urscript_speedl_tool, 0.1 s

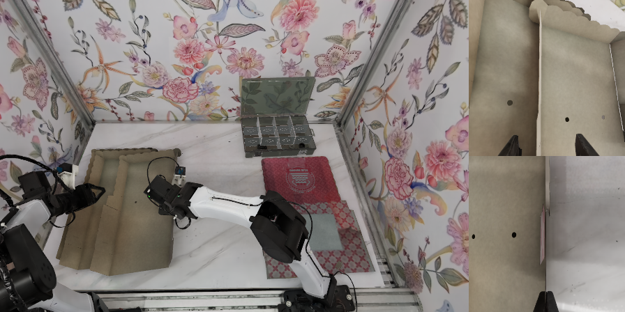R -182 804 412, -27 84 46, 96 27 8, 2. L -440 787 439, 33 68 66, 86 -51 9, 46. Camera 900, 2 79 61, 100 -2 0

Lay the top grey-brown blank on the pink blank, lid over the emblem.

speedl(in_tool([0.005, 0.026, -0.007, 0.00, 0.00, 0.00]), a=5) # right
rq_move(255) # right
speedl(in_tool([0.000, 0.000, 0.000, 0.00, 0.00, 0.00]), a=5) # left
rq_move(132) # left
